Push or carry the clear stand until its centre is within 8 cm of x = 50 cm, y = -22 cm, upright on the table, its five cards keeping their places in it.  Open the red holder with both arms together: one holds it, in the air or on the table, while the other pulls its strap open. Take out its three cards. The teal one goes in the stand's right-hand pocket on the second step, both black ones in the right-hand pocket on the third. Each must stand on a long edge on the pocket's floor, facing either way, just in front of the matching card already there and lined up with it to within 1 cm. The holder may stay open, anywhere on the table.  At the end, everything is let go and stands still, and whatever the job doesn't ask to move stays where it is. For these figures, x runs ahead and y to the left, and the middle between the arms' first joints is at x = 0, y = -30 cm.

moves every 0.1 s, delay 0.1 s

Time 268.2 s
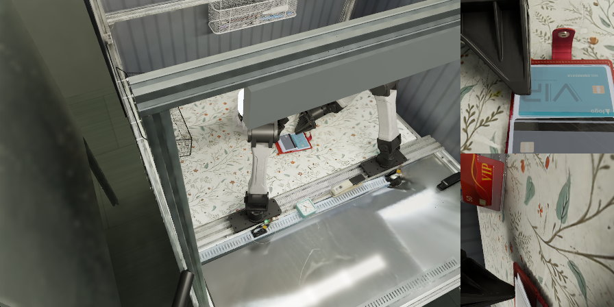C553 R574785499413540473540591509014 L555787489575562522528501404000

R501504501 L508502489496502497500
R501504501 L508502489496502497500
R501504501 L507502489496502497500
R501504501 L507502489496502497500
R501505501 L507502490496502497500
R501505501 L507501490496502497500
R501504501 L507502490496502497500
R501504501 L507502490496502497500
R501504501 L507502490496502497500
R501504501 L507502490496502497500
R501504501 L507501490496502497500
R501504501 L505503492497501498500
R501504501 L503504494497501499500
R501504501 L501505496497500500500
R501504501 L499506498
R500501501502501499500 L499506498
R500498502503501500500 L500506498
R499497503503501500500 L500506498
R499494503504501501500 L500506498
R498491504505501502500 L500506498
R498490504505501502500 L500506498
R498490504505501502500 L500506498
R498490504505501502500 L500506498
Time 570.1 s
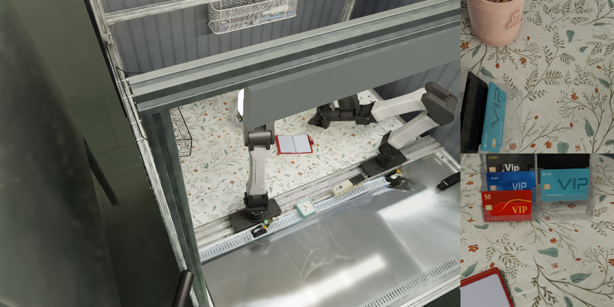C553 R585769499418543538541499591000 L531749513535572560593480470030

L500503490
L500504493
L500505494
L500504494
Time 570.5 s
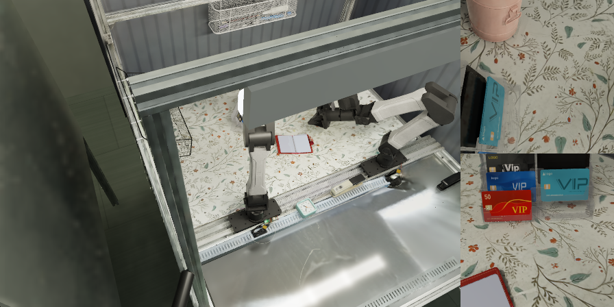C553 R585769499418543538541499591000 L531749511535572559593480470030

L500504494
L500503495
L500501497
hold
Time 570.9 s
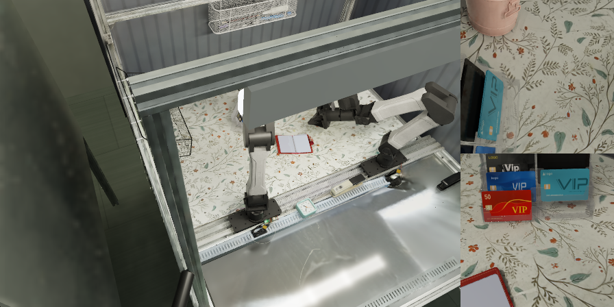C553 R585769499418543538541499591000 L530750510535573558593479470030

hold
hold
hold
hold
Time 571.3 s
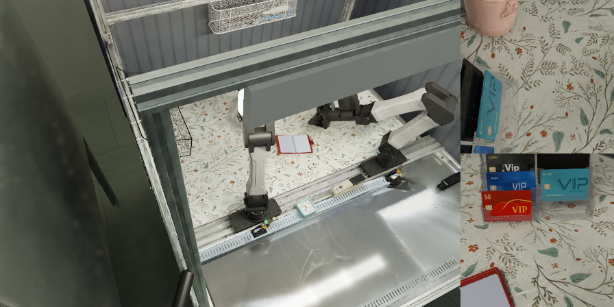C553 R585769499418543538541499591000 L531749510536573558593478470030

hold
R500500500500500500540 L500501501500500500540
R500500500500500500540 L500501501500500500540
R500500500500500500540 L500501500500500500527
R500500500500500500540 L500500501500500500506
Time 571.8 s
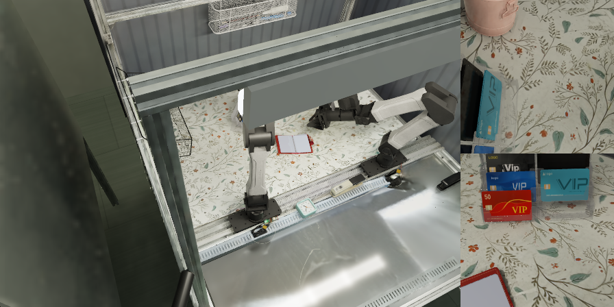C553 R585769499418543538541499591039 L531749510536573558593478470068

R500500500500500500523
R500500500500500500512
hold
hold
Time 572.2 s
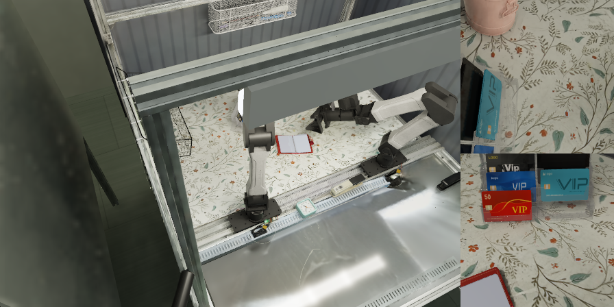C553 R585769499418543538541499591071 L531750510536573558593478470070

hold
hold
hold
hold
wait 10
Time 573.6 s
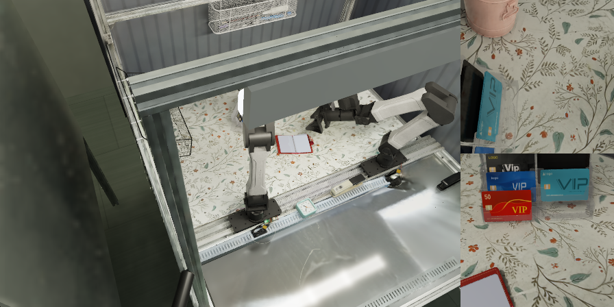C553 R585769499418543538541499591071 L531749510536573558593478470070

hold
hold
hold
hold
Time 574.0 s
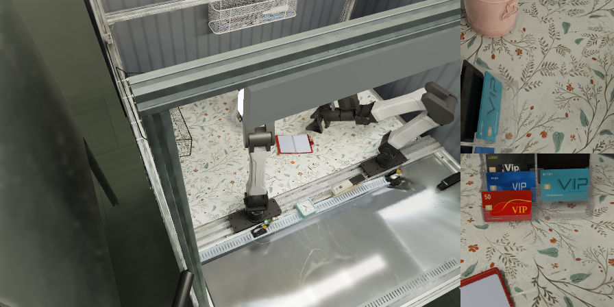C553 R585769499418543538541499591071 L531749510536573558593478470070

done
